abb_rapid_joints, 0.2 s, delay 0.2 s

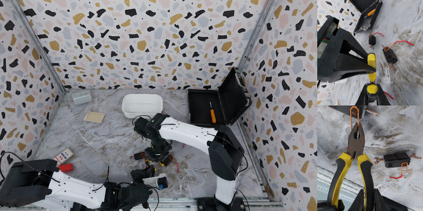R joints 54 105 84 -74 -4 18, 179 -42 111, -12 -4 -99, 58 -82 -3, 14. L joints -89 81 26 21 -50 26, 135 -11 120, 78 -51 -36, -57 -34 -75, 14. Camera -145 -12 855, 66 -4 -75, -3 -100 3
T_ROB_R: MoveAbsJ [53.6,105.4,84.1,-74.2,-4.1,17.8], vmax, fine, tool0;
T_ROB_R: g_MoveTo 13.7;
T_ROB_L: MoveAbsJ [-88.9,81.5,25.6,21.4,-50.0,26.2], vmax, fine, tool0;
T_ROB_L: g_MoveTo 14.0;

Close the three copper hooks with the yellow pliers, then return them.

T_ROB_R: MoveAbsJ [54.8,106.2,85.3,-75.2,-3.1,21.4], vmax, fine, tool0;
T_ROB_R: g_MoveTo 0.0;
T_ROB_L: MoveAbsJ [-89.2,83.0,29.7,14.8,-51.5,23.3], vmax, fine, tool0;
T_ROB_L: g_MoveTo 0.0;
